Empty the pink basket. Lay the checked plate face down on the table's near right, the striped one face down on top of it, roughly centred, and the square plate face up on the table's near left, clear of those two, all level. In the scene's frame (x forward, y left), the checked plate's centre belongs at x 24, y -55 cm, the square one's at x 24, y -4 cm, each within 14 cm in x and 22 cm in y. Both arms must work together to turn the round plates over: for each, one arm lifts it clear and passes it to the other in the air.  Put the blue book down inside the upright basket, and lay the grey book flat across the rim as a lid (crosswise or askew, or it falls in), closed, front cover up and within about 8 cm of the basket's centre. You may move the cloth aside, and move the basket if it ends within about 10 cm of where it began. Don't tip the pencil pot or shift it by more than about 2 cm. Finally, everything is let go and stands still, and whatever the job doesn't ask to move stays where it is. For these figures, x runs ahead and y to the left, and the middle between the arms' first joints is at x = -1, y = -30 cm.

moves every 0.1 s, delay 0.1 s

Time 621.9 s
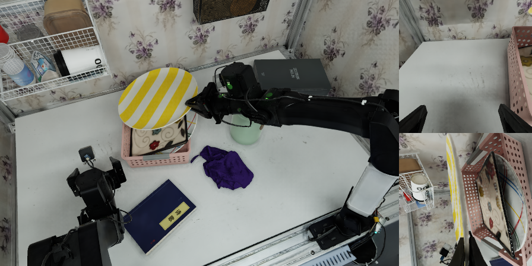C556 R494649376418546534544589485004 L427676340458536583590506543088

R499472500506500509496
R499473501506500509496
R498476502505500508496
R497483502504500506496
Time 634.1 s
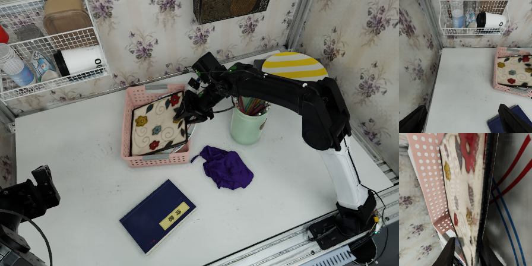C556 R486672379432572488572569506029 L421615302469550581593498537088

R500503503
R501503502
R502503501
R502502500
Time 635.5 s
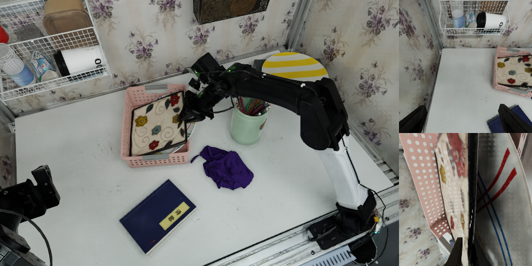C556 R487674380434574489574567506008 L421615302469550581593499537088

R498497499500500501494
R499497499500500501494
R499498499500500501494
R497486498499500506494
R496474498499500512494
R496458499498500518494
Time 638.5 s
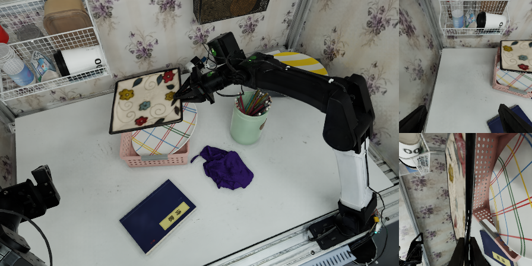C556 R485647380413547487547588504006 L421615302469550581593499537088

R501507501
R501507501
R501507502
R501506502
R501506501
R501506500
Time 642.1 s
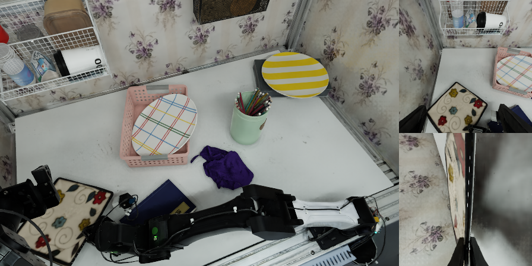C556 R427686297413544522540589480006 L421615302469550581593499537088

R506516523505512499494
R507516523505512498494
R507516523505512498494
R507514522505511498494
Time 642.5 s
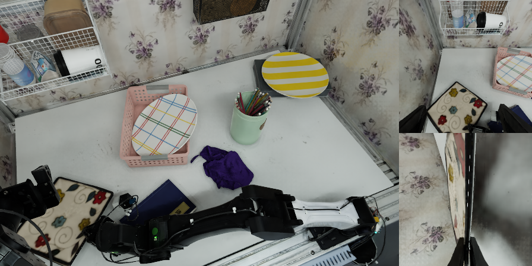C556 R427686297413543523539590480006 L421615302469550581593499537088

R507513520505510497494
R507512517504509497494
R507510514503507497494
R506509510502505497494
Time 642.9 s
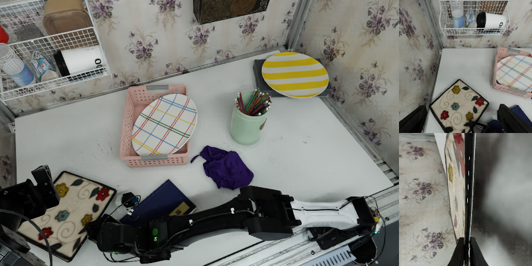C556 R427687300414541530537591480006 L421615302469550581593499537088

R504508505501503497494
R503507501501501497494
R502506499500499497494
R502506497500499497494
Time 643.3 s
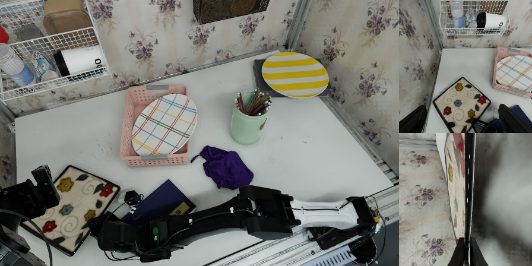C556 R428688303415541534536591480006 L421615302469550581593499537088

R502505497500499497494
R502505497500499497494
R502505497500499497494
R501505497500499497494
R501505497500499497494
R501505497
R501505497
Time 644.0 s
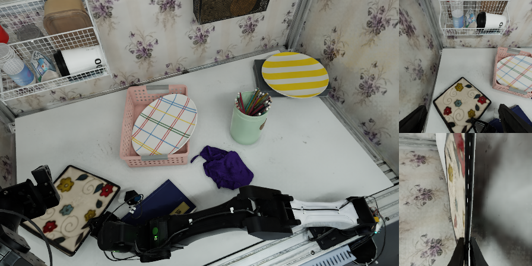C556 R428688303416541534537591481006 L421615302469550581593499537088

R501505498
R501505498
R501505498
R501505498499499499514
R501505498
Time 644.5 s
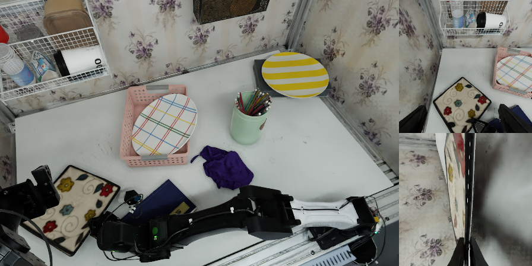C556 R428688303416542535538591481006 L421615302469550581593499537088

R500503498
R498497497500498502491
R497493497500499503491
R497492498500499503495
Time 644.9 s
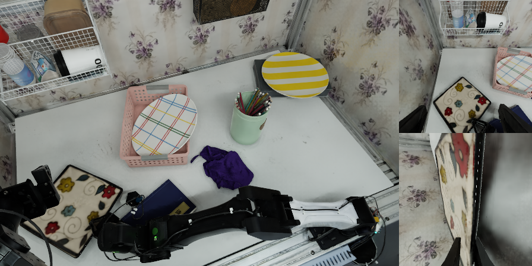C556 R429691303418545534541589480013 L421615302469550581593499537088

R497492499500499503500
R497492499500499503500
R498492499
R499496499501498497514
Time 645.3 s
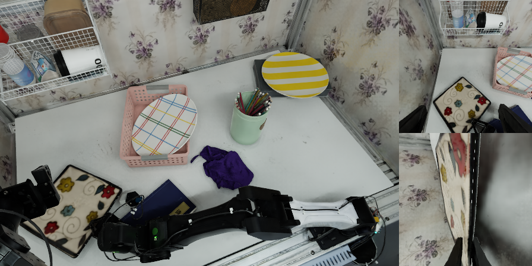C556 R429691303417545534540589480010 L421615302469550581593499537088

R500500498501497491514
R500502498501496486523
R501505498501496483516
R512512497501497484508
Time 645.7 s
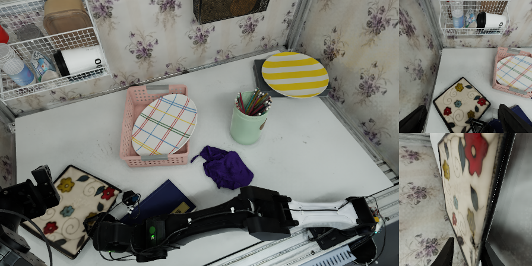C556 R427688302418547531543588481035 L421615302469550581593499537088

R524520496502498486500
R532522495502499487500
R530501492501500493500
R530480493502500494500
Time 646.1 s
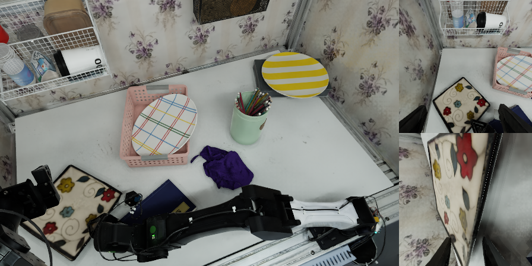C556 R432691301421554530551584482039 L421615302469550581593499537088

R529461491502501495500
R541449507506502494500
R554446524510503492500
R570458540515504487506
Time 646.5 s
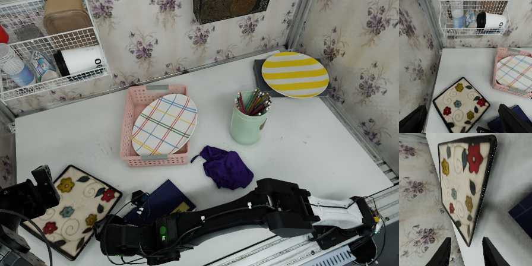C556 R440680298422555530552584484039 L421615302469550581593499537088

R573467550518505485506
R574475556519506484507
R575479556520505483500
R574483556521505482505
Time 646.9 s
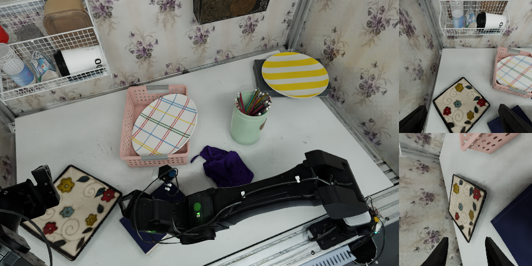C556 R460665311426555540557582493047 L421615302469550581593499537088

R573486557521504481500
R569495561522504480500
R566503565523504478500
R561513570525504477500
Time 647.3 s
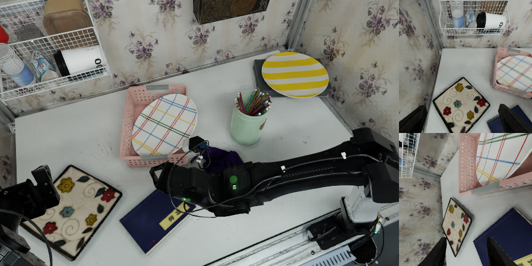C556 R480658329434553553565576505050 L421615302469550581593499537088

R556518572526504477500
R549519567524503479500
R543515560522502481500
R531508543518501486500
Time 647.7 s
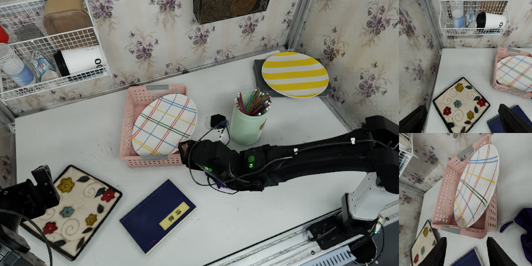C556 R496663351446550568578561517050 L421615302469550581593499537088

R523503531514500489500
R514500516509500492500
R510500508505500493500
R509503502502500494500
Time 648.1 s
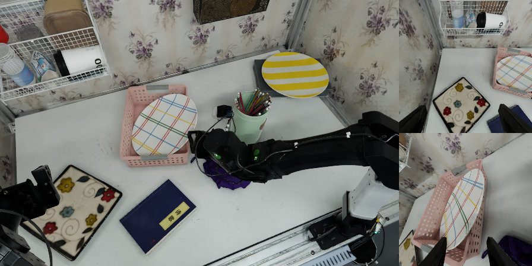C556 R501663361449544574581553524050 L421615302469550581593499537088

R510505502501501494500
R511507501500502494500
R511507501500502494500
R511508501500502494500
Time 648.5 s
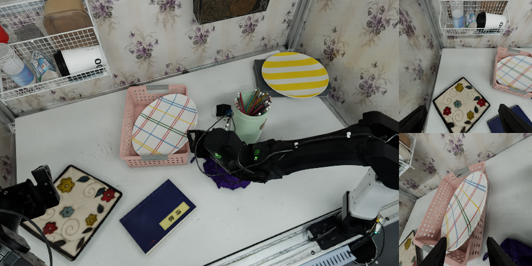C556 R501662361448543574581553526050 L421615302469550581593499537088

R509508501499501494500
R506508501499501495500
R504505500
R501502500
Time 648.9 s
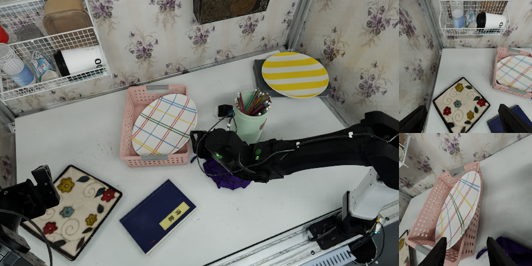C556 R503664361451545575584549525050 L421615302469550581593499537088

hold
hold
R498499500
R498499500
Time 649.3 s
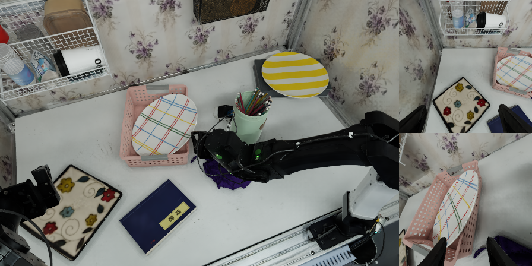C556 R504664361452546575584548525050 L421615302469550581593499537088

R498499500
R498498500
R498499500
R498498500
R498498500
R496501507493505512500
R494503515485511523500
R491506521480514531493
R486509523477515534493
R481513521482510527500
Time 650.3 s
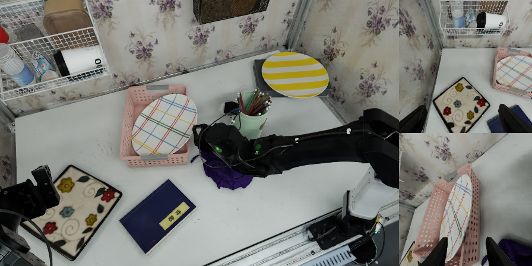C556 R504665366453546575576564509046 L421615302469550581593499537088

R478514519487505519500
R477515519492501512500
R477515519495500507500
R482511513497499505500
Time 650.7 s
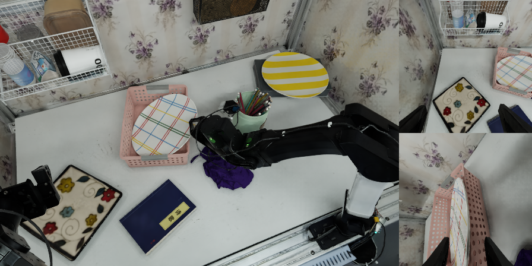C556 R500669374452547574565576495044 L421615302469550581593499537088

R487506506498498504500
R492504501499498503500
R493503500499498502500
R494504500
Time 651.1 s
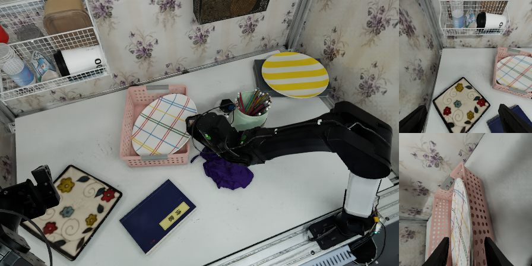C556 R498670376451546574563577494044 L421615302469550581593499537088

R494504500
R495504500
R496503501
R498501501
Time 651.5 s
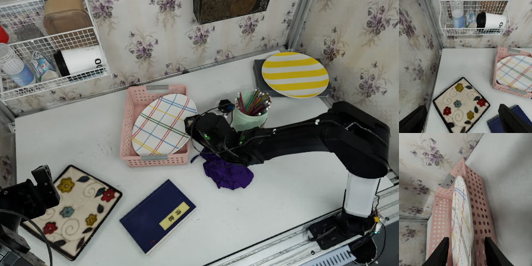C556 R497671376449547573563578494044 L421615302469550581593499537088

hold
hold
hold
hold
R500500500500500500460
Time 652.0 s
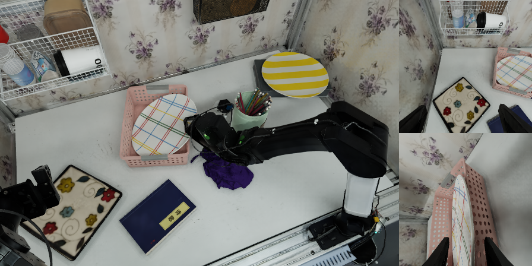C556 R496671376449547572562578494044 L421615302469550581593499537088

R500500500500500500460
R501501500500500500477
R500499499500500500495
hold
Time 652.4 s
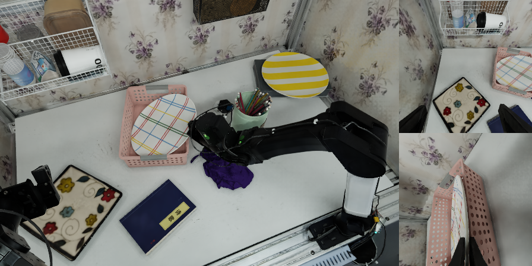C556 R496672376449547572563578493004 L421615302469550581593499537088

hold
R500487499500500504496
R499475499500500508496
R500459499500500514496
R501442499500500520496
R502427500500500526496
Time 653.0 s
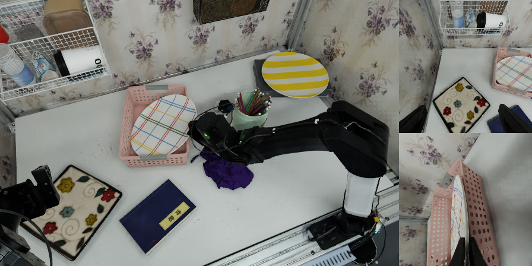C556 R497671376448548571562578492004 L421615302469550581593499537088

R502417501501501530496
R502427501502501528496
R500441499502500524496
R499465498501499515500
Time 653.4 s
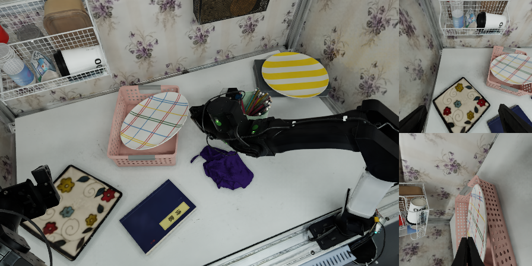C556 R497652377440535572542590491000 L421615302469550581593499537088

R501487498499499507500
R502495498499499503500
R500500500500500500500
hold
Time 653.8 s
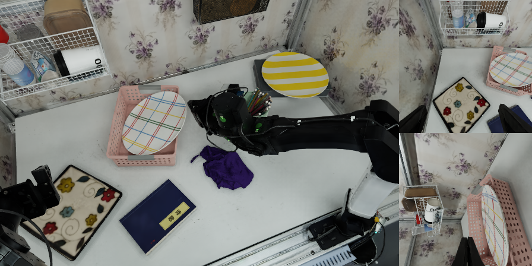C556 R496647376437530572535593492000 L421615302469550581593499537088

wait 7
R501507498501491492514
R502515495502482485513
R504522493503474478523
R505526488503469474513
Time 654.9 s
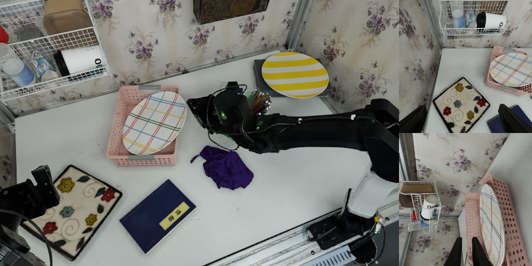C556 R496649377434533568541591496015 L421615302469550581593499537088

R504527482503465473520
R503526479502464473514
R502520479502465475520
R502517480502468478514
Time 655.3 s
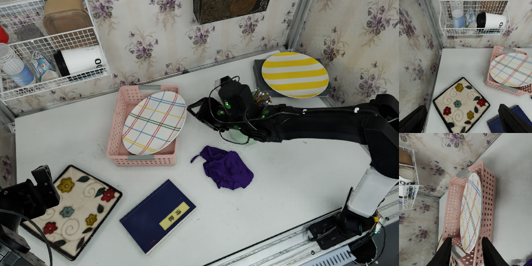C556 R498657376428549549562578513041 L421615302469550581593499537088

R502518482501474482507
R504523483499480484500
R503522486498486488500
R503517490497491492500
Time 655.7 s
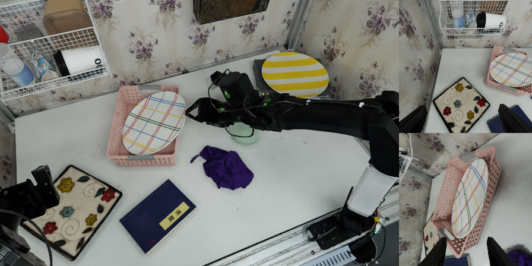C556 R498658373426558535567567530051 L421615302469550581593499537088

R502511493497495495500
R502507495497497497500
R501506496498498498500
R501506496498498498500
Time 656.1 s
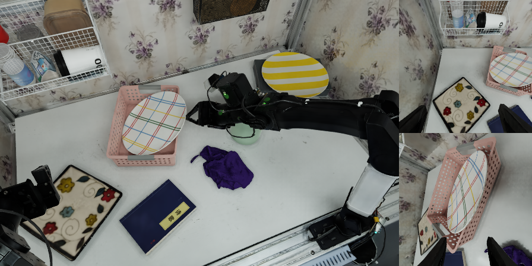C556 R498660372428561531569564533051 L421615302469550581593499537088

R501506497498498498500
R501505498
R501503499
hold
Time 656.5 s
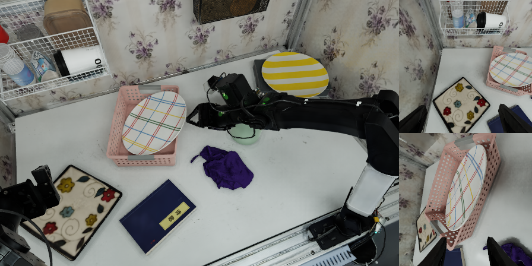C556 R498662371428563529570564533051 L421615302469550581593499537088

hold
hold
hold
R499498501
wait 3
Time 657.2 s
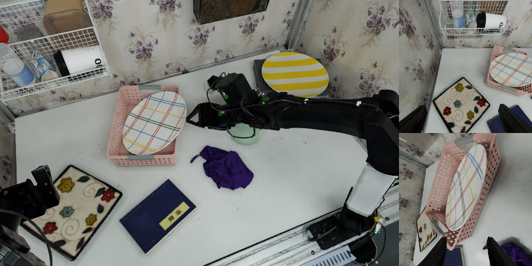C556 R498662371428563528569564533051 L421615302469550581593499537088

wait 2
R495505504490509505500
R489509508479517510500
R484512511473522513493
R481510513471524515493
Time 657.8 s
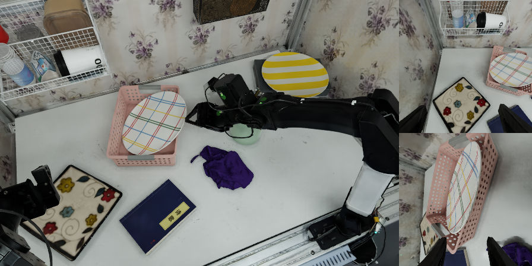C556 R497665372429564528570568521049 L421615302469550581593499537088

R479508513479519513495
R477506513487513510500
R476507511494507507500
R475509510497504505500
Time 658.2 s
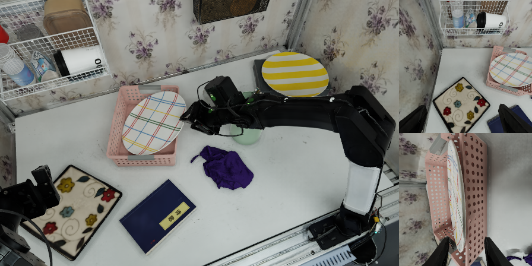C556 R492670376429565527566575494044 L421615302469550581593499537088

R482505507499503504500
R489500503500502504500
R494495500500501504500
R494493499501501503500
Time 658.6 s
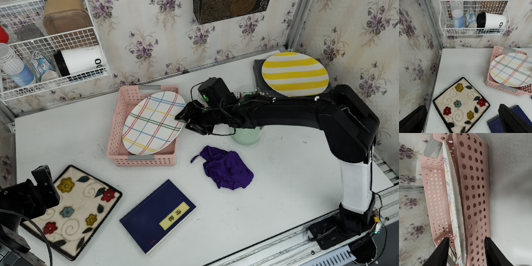C556 R488674379428564527564576491044 L421615302469550581593499537088

R495495499501501503500
R495495499
R496495499
R498497499
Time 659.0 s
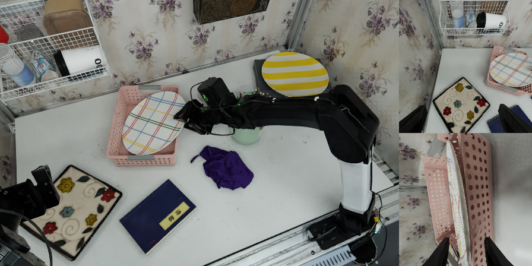C556 R487673379427563528563577491044 L421615302469550581593499537088

hold
hold
hold
hold
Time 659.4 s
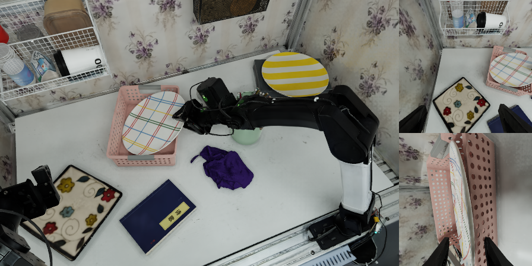C556 R486672379426562528562578491044 L421615302469550581593499537088

R502501500
hold
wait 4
R501501499500500499460
R501500500500500500460
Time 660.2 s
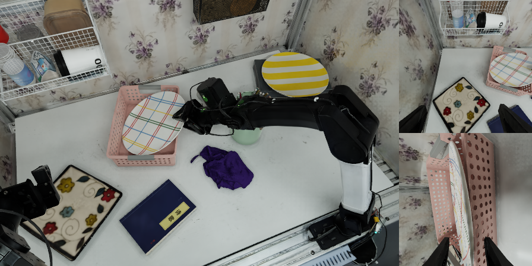C556 R486672379427562529562578491033 L421615302469550581593499537088

R501500500500500500478
R500498500500499500495
R499498500
R499498500
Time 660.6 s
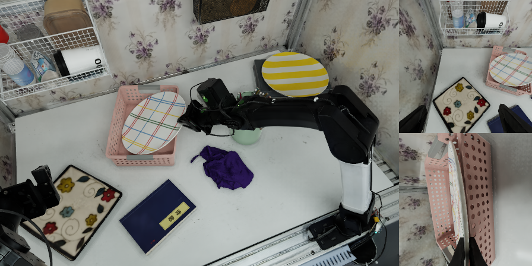C556 R487673379427562529563577491004 L421615302469550581593499537088

R499486499500500504496
R499474500500500509496
R502457498499500515496
R503441497500500521496
R504427498501500526496
R502416501503500530496
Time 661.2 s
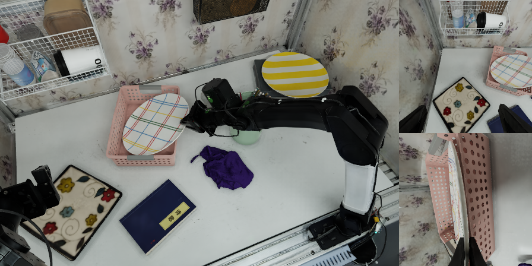C556 R490670376425561526559579486004 L421615302469550581593499537088

R498418502505499529496
R495425502506499527496
R492441502507498521496
R492455502506498516496
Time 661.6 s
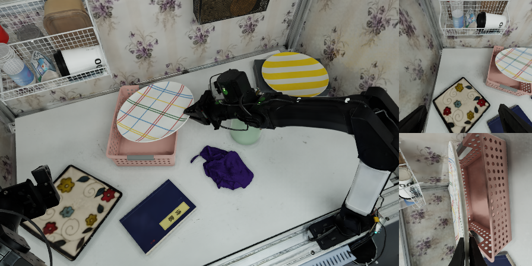C556 R492657376417548527545588484004 L421615302469550581593499537088

R492462502506498513496
R493464503506499512496
R494464503506499512496
R494464503506499512496
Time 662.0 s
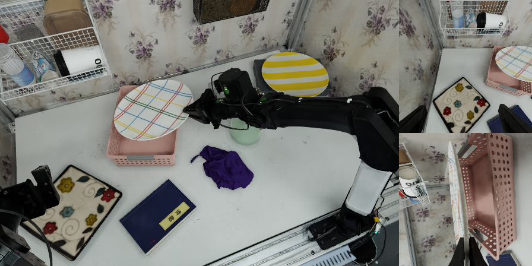C556 R492656375415546526543589484004 L421615302469550581593499537088

R494466503507499511496
R495470503506499509496
R496478503505500507496
R497487503503500504496
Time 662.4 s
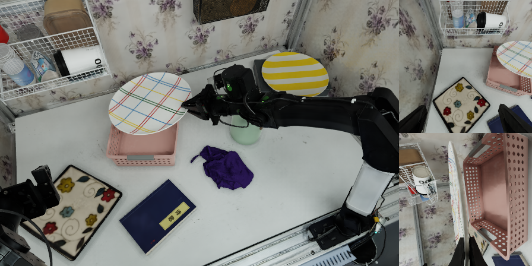C556 R491649376412539527537592487004 L421615302469550581593499537088

R498494503
R499498502
hold
hold
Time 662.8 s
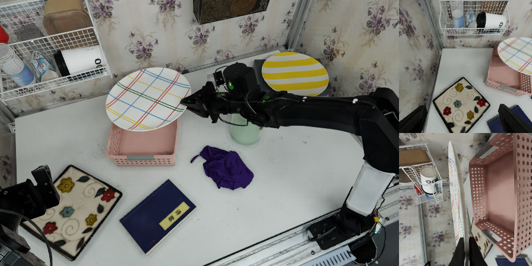C556 R490647376411536528534593489004 L421615302469550581593499537088

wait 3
R518489492511493498496 L515499510501512502494
R537480483522486496496 L530499520502523504494
R555473474531480495496 L543498528502533506490
R561471468536477493496 L549499532503539506493
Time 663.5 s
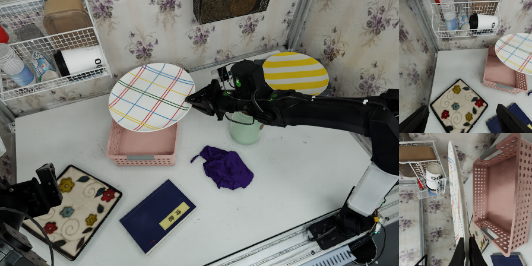C556 R496642375409533527535594501004 L425615305476549584596501527081

R556478465538474491496 L550499532503540507491
R551491464537473488496 L551497531504541507494
R545506466535472486496 L552494530504541508491
R542515469533472484496 L552493528505541508493
